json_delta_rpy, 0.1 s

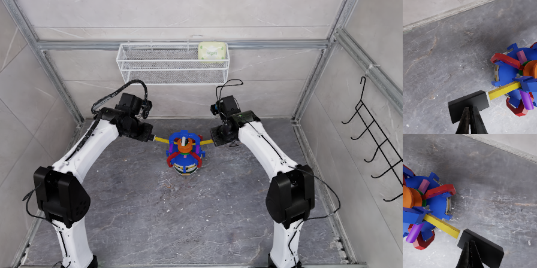R 455 -135 193, 48 17 -86, 36 -93 1, 0. L 473 157 198, 49 -17 -86, -35 -94 -1, 0. Camera -120 -51 885, 65 -1 -76, -2 -100 0

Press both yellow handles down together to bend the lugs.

{"right": {"position": {"x": 0.2, "y": 0.1, "z": 0.5}, "rotation": {"roll": -0.2, "pitch": 0.0, "yaw": 0.1}}, "left": {"rotation": {"roll": -0.1, "pitch": -0.3, "yaw": 0.0}}}
